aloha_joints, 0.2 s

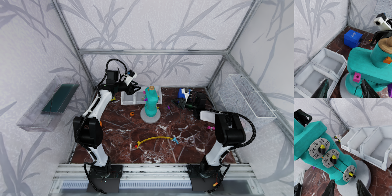R joints 2 103 52 36 -62 25, 422 -143 192, 42 90 -13, 68 -41 -61, 30. L joints -7 102 95 -27 49 24, 457 116 308, 43 -82 -39, -87 -48 6, 44. Camera -120 57 887, 63 -1 -77, 0 -100 1
[-0.122, 1.775, 1.653, -0.471, 0.851, 0.415, 0.49, 0.033, 1.792, 0.904, 0.632, -1.075, 0.430, 0.34]

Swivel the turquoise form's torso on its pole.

[-0.165, 1.651, 1.440, -0.258, 0.985, 0.393, 0.49, 0.052, 1.843, 0.977, 0.655, -1.239, 0.542, 0.33]
